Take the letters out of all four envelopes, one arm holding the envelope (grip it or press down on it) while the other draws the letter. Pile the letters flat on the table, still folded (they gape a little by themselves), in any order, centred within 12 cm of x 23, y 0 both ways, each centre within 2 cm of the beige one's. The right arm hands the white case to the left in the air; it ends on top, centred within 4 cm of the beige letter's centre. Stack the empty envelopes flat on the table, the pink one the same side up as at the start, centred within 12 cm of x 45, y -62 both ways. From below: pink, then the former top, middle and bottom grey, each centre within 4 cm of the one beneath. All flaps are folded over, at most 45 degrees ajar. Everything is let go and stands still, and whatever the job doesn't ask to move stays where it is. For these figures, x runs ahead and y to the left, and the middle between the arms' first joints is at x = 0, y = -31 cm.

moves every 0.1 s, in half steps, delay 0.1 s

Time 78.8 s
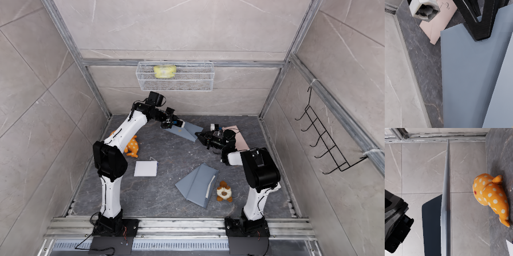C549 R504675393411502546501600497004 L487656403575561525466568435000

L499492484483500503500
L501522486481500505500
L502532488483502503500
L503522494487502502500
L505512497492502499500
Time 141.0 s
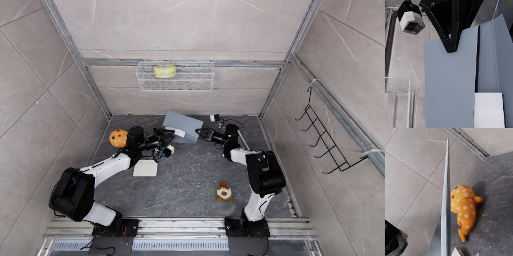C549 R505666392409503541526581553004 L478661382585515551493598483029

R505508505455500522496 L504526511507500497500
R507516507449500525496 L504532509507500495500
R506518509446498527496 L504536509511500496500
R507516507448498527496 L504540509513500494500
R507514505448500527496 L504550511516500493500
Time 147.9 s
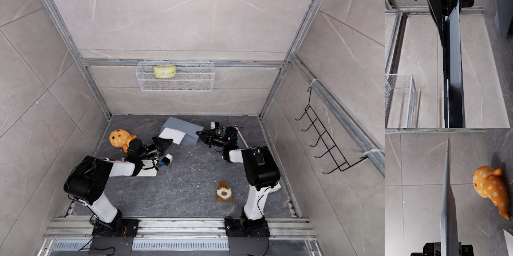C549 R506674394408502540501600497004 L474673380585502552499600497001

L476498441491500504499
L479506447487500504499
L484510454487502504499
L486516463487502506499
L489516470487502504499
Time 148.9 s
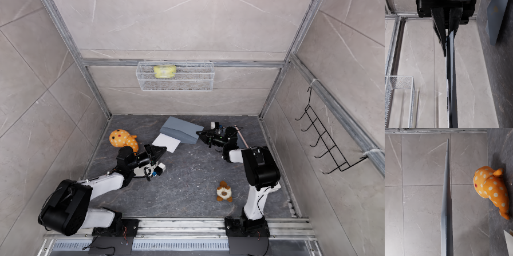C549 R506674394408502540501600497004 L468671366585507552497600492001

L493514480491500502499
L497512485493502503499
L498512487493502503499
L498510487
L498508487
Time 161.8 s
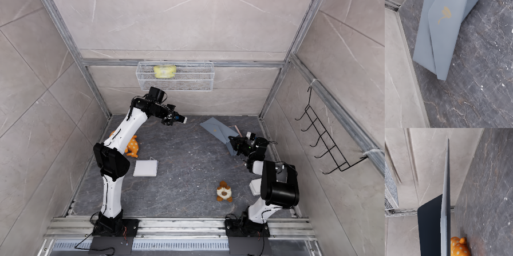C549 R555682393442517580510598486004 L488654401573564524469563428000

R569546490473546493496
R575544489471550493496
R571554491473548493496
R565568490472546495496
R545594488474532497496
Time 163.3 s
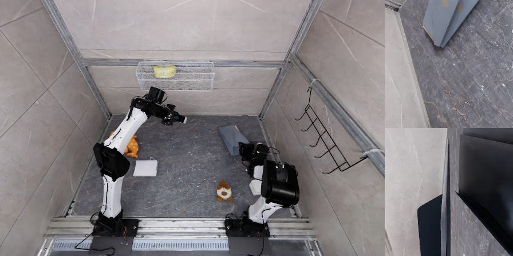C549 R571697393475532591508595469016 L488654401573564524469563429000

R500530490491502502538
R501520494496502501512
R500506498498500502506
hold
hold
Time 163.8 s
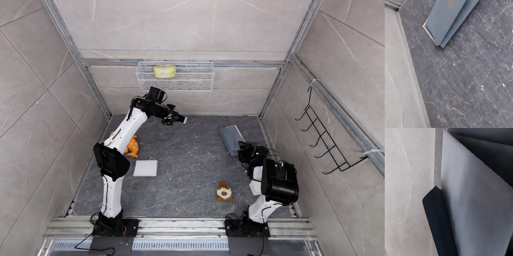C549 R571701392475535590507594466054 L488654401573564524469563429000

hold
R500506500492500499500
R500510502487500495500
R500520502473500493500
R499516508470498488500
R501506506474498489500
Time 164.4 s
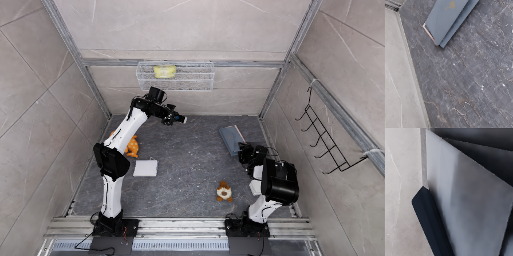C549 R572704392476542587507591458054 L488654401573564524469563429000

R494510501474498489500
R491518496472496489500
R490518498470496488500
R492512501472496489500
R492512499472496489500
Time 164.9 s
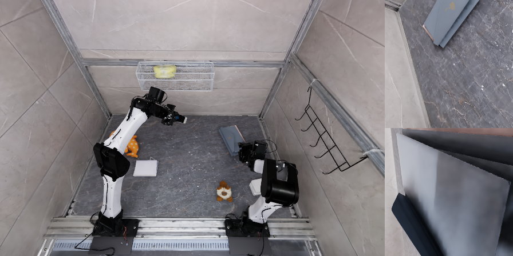C549 R572707393479558579511581443054 L488654401573564524469563429000

R491512494477496492500
R491512492485496495500
R491510492491496496500
R491504496494496497500
R490502498494496497500
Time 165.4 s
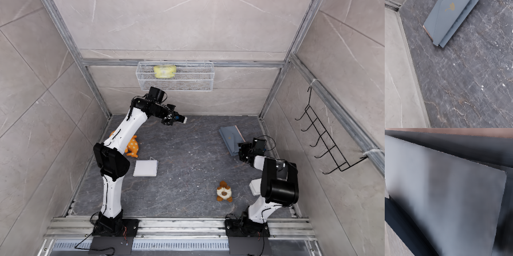C549 R572708392481564574513577437054 L488654401573564524469563429000

R490500500496496497500
R491498502
R497494504
R499494504
R500496502
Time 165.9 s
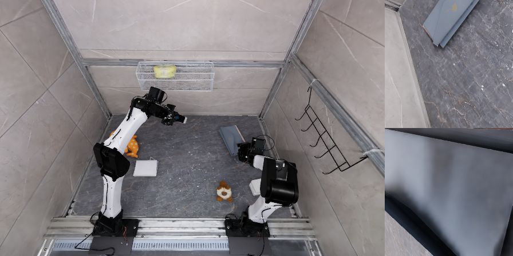C549 R571709392480566572515575436054 L488654401573564524469563429000

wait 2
R502498490
R506498479
R512488459
R516478438
R516446436
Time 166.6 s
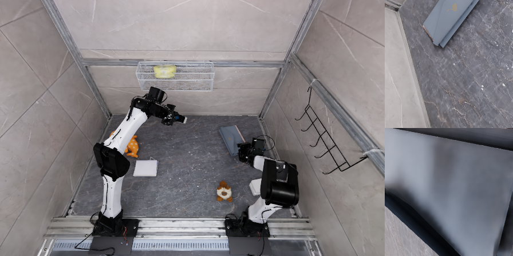C549 R572707390481566573516575436054 L488654401573564524469563429000

R513422441
R508426447488500500500
R509438449480504498500
R516474438467510492509
R525508421455516488509
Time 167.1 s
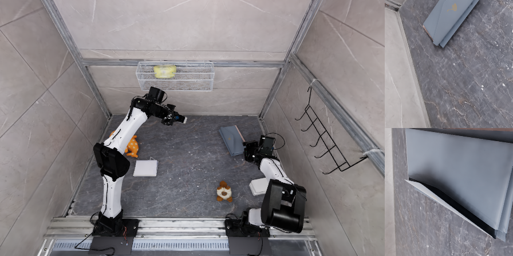C549 R575690382484567572517574435057 L488654401573564524469563429000

R530530406448518482511
R535532401445520480506
R536520395447518476509
R536512391448518474506
R533504386450514473509
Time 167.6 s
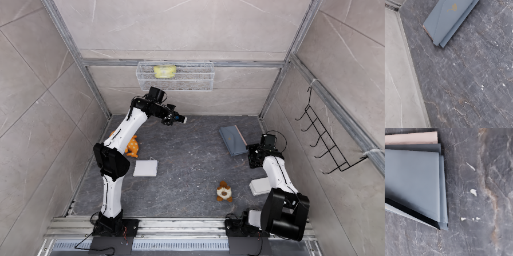C549 R580693366500586550517550415073 L488654401573564524469563429000

R532500384449512470506
R523500409459508478500
R523494407461508479506
R523490407461506479505
R520488412465506479500
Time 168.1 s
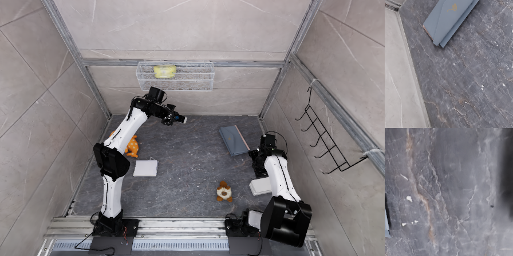C549 R584692351514595528518525405084 L488654401573564524469563429000

R519484420469504480505
R517488428473504483505
R516488436474504485500
R514488444478504486500
R511488451482502489500
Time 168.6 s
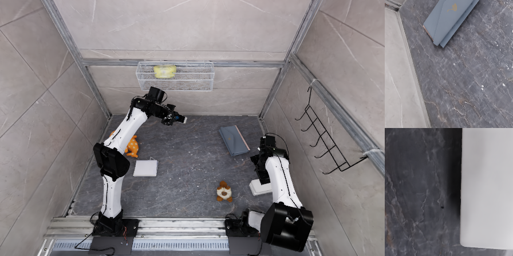C549 R587689341523596514519510402088 L488654401573564525469563429000

R510490457485502491500
R509490463487502492500
R508490465487502492500
R510490465487502492500
R508490465487502492500
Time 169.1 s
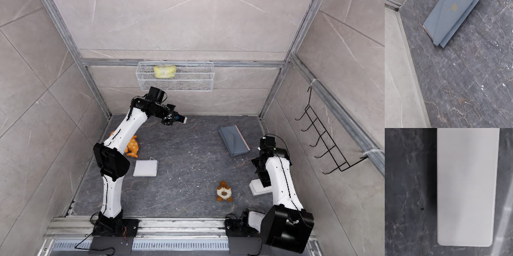C549 R588688337527596508519503402088 L488654401573564525469563429000

R507492471491502492500
R506494477493502495500
R506496481495502495500
R505496483494504497500
R505496485494504497500
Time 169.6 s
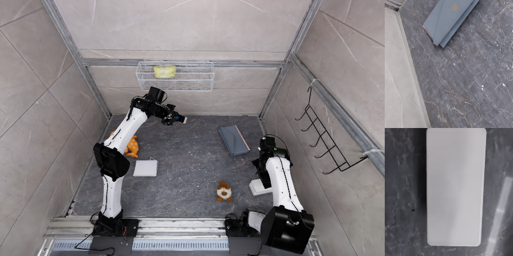C549 R588687335529596506520501402088 L488654401573564525469563429000

R503496484496504497500
R503498486
R502500490
R501500494
R501502496
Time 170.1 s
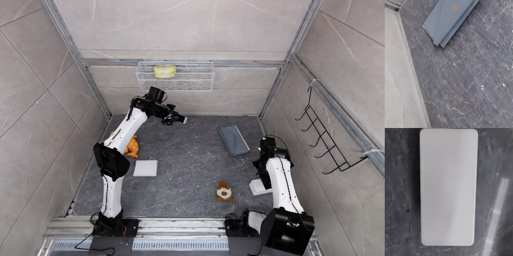C549 R589686333530595505519499402088 L488654401573564525469563429000

hold
hold
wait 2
R508514501
R515524505
R531548510
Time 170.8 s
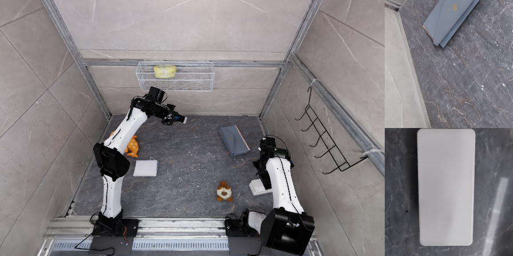C549 R589687333530595504517499402088 L488654401573564525469563429000

R542568516
R537564519
R538566527502492500500
R542566534506492501500
R541566532506492501500
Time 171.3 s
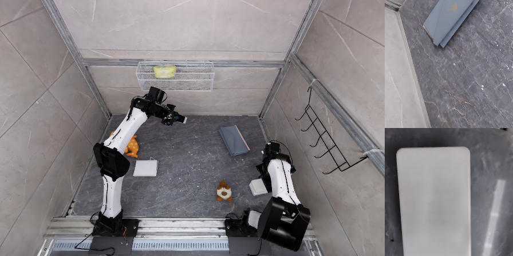C549 R596697333531595501515496401088 L488654401573564525469563429000

R537566531506492503500
R529556532508490501500
R525550529508492501500
R516538523508492503500
R514534521508494503500
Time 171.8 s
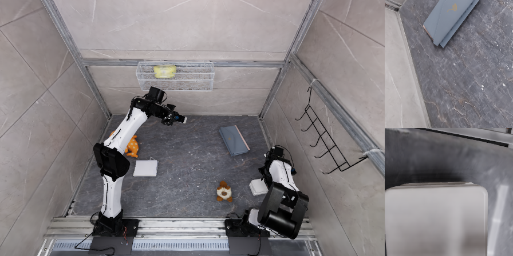C549 R603708335531595501516495401088 L488654401573564525469563429000

R511532518506494503500
R508534514503494505500
R506532513503494505500
R504530511503494505500
R502524511503494505500
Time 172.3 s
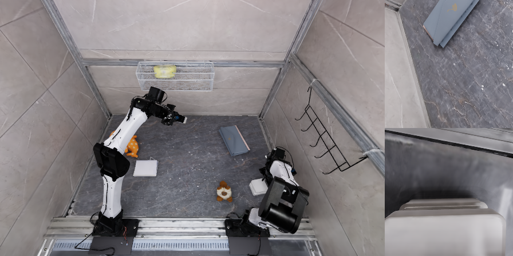C549 R606712337532595502516497401088 L488654401573564525469563429000

R501524508503496505500
R502524509503496505500
R501526506503496505500
R499522506503496505500
R497518506503496505500
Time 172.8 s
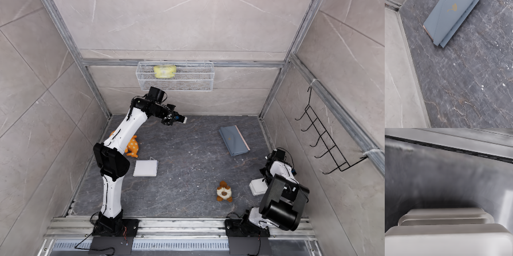C549 R607714337532595503516497401088 L488654401573564525469563429000

R495514505503496505500
R495514505501496506500
R493514503501496506500
R493514503501496506500
R495510503501496504460
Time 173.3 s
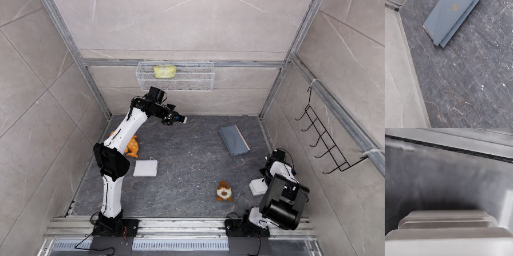C549 R607715337531595503517498401088 L488654401573564525469563429000

R497508504502496502460
R498504502502498502460
R498504502500498502460
R498504502500498502460
R498504502502500502460
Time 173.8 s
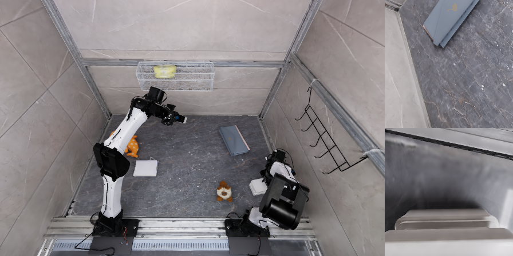C549 R607716338530595504518498402065 L488654401573564525469563429000

R498504502
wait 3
R494488499 L501502496496496497514
R488472498 L501504492494492497507
R474446495 L501508486487484492511
R461422493 L501512482484476489505
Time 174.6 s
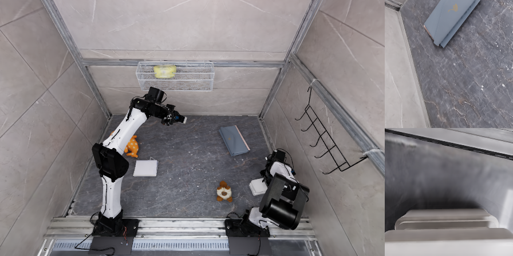C549 R606715337529596504519498402065 L487654400573563525471563428008

R458406494 L505516483484474489505
R455398502 L505516483484472487512
R449402503499502496490 L505518483483470483512
R447410500 L501522482483470483506
R451420513497500495490 L500522480483470481511
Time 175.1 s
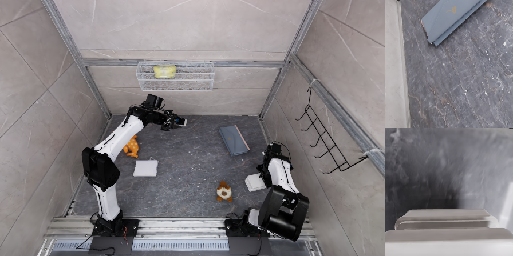C549 R596701340526596507523501403065 L486658393573561530488555417024

R456428527497500493490 L500522480483470481511
R460434539498500491490 L500524478484470479507
R458446549496498491490 L498524475484470479512
R458452551498498491490 L497526473484470479512
R456454553498498491490 L495528473484470479506
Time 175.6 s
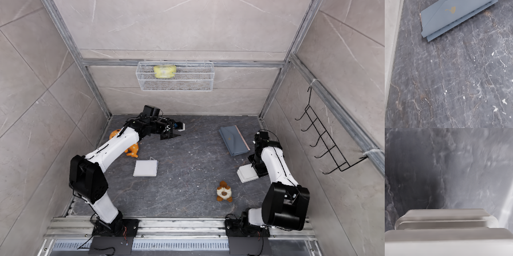C549 R585694351524597507528500404065 L484663385574557536508545411046

R471458535499500492490 L497520485489478482500
R467460535500500490490 L495522483489478482511
R461462536500498490490 L494526479487478481511
R447462547500494490490 L488538465484476479506
R461464536502496490490 L495528475489480484500
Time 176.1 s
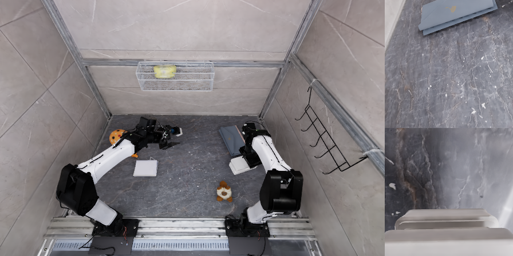C549 R574691361523597507534499406065 L481668377575553540523535410056

R460466531502498490490 L492528476489480482511
R454466528502498490490 L491530474489478480511
R438466537502496490490 L485542463486476477506
R454470528504496491490 L491530474487480481500
R453470522502498490490 L490526476489480480511
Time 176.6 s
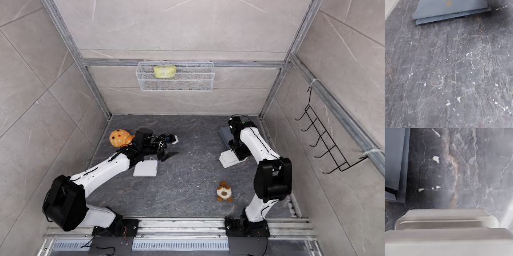C549 R562690370522597509539500408065 L478675368575550544537524410067

R450472517502498488490 L487528473490480478511
R432472526502496488490 L479544458486478477507
R448474519504496491490 L485534471487482481500
R451476513504498491490 L488530475489482480510
R448476509502498488490 L486528475490482478509
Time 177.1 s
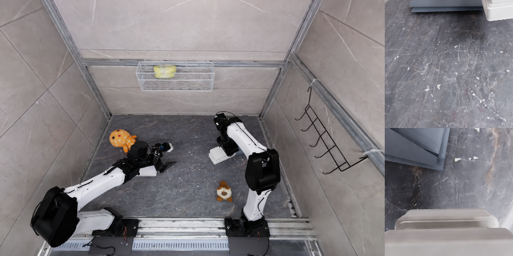C549 R550691375522597510543500410065 L475680361575545548547514413080

R432476514504496489490 L481542462486482477505
R444476508504496491490 L485530473489486482500
R447480500504496491490 L491518484493488484500
R445478498502498488490 L496512491496490487500
R433482502504496489490 L492518488496490489500
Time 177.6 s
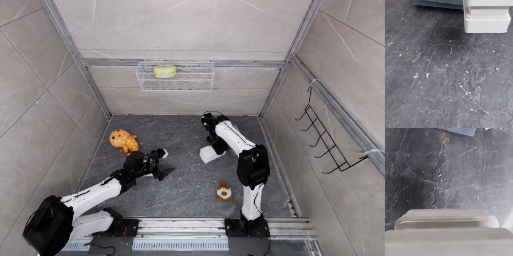C549 R535692378522597511547500412065 L472685355576540551555502417086

R443482498504496489490 L494520491495492493500
R447484490504496489490 L496514497497494495500
R447482488504498489490 L500510502
R434484492504496489490 L500510500
R447484488504496489490 L498514500
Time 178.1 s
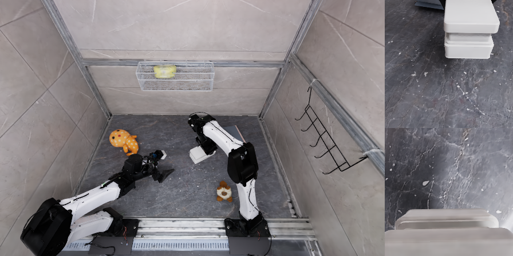C549 R521694379522597513551500414065 L471686353576538552557500418087

R454486483504496489490 L498514500
R467482482504500489490 L498514500
R468480486506500489490 L500508502
R468480486506498489490 L500508502
R476482485506498489490 L500506500
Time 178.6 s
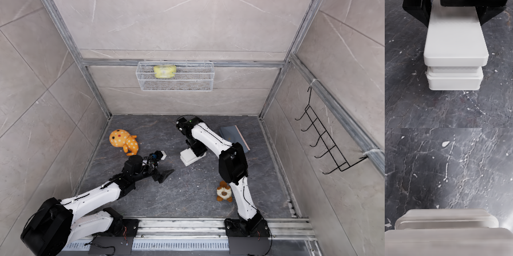C549 R508696377521597514555500416065 L471687353576538553558499418087

R488478490504498489490 L500504500
R493478493506500489490
R495476493506500489490
R494476489506500489490
R492478488506498489490
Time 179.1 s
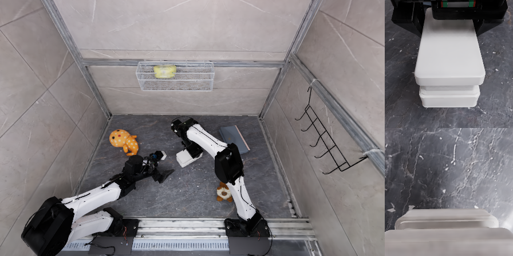C549 R504698376521597514555499417065 L471688353575538553558499418087

R492478490506498489490
R498476491506498489490
R503476494506500489490
R509474494506500489490
R511472496506500489490
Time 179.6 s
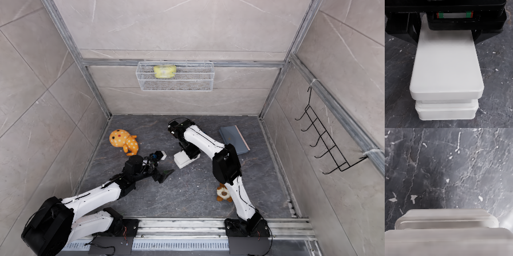C549 R501698375521597514556499417065 L471688353575538553558499418087

R511474496506500489490
R511472496506500489490
R509478496504500491490
R509486496501500492490
R509494498
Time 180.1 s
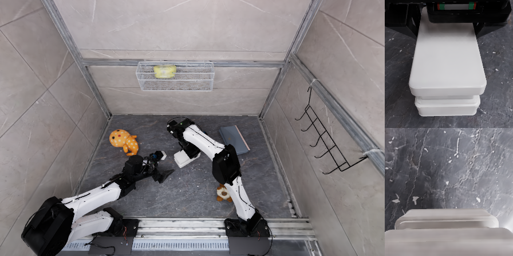C549 R502695375524596516556500417065 L471688353575538553558499418087

R507500497
hold
hold
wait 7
L515502509
L527504517500498498500
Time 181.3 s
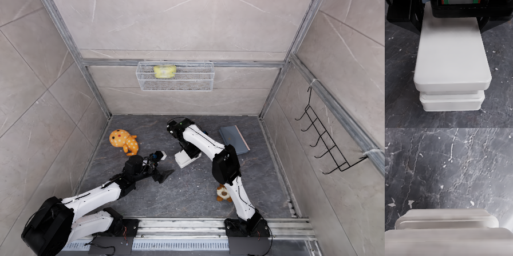C549 R503695374527595516556498417065 L471688353575539553558499418087

L547504531
L554494540509494494500
L552482546512492492500
L536476539514490490500
L530474538512492490500
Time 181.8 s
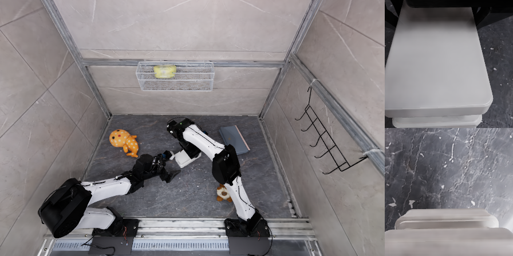C549 R503695375526595516556499417065 L480694357575543551557497418087

L524476535512492492500
L524482533509494494500
L522484526509496494500
L518486524507496493500
L515486519507496495500
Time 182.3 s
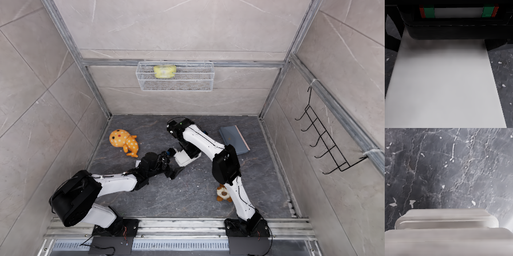C549 R503695375526595516556499417065 L484694361575540553558498419087

L515486517507496495500
L517484517507496495500
L517488519505496495500
L511488516505496495500
L508486514505496495500
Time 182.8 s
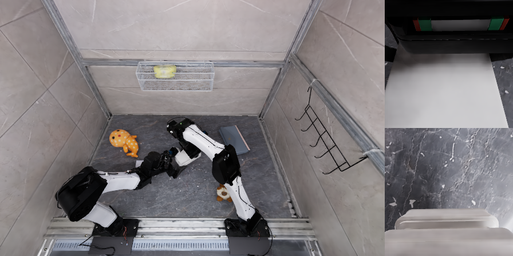C549 R503695375526595516556499417065 L486695362575540553558498419087

L504484511505496495500
L504486509505498497500
L504486509505498497500
L504486509505498497500
L503490507505498497460
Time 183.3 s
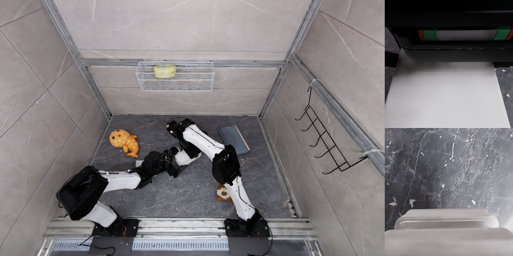C549 R503695375526595516556499417065 L487694363575539554559498419087

L501494504502498498460
L502496502502498498460
L502496500502500498460
L502496500502500498460
L502496500502500498460
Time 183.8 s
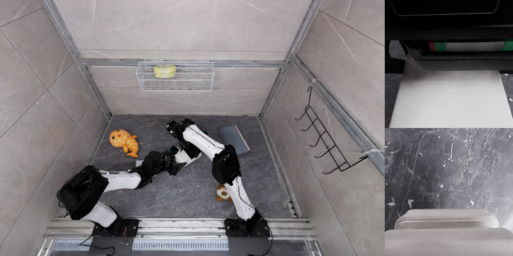C549 R503695374527595516556498417065 L487694364574538555560499420065

hold
hold
hold
hold
L500496500
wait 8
R500500500500500500527
R500500500500500500527
R500500500500500500524
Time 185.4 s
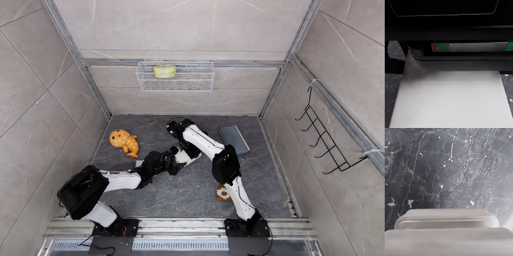C549 R502695375526595516555499417089 L487693364575536556560499420065

L498504498
R504500499 L496508497
R504498499 L496510497
R504498499 L496510497
R504498499 L496510497
R504500499 L498508498
R513490506500496498500 L498508498
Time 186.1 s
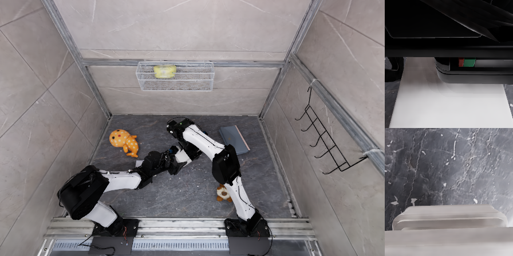C549 R502695375525595516555499417090 L487693364575536556560499420065

R522482512501496496500 L498504498
R542464526503492496500
R558448537505490495500
R558442541507492497500
R569432535511484498500 L484500499
